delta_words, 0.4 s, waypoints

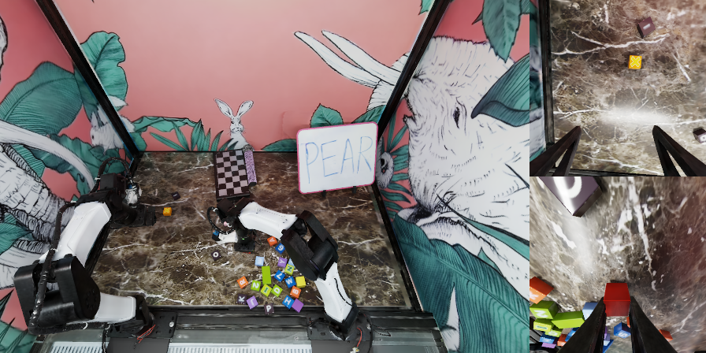R -64 860 359, 2 100 -1, 8 1 100, 29. L -436 768 411, -3 96 28, 99 0 10, 93. Camera 895, 0 78 62, 100 0 0

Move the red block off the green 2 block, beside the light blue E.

R right 1 down 6 away 2 tipaway 0 open 12
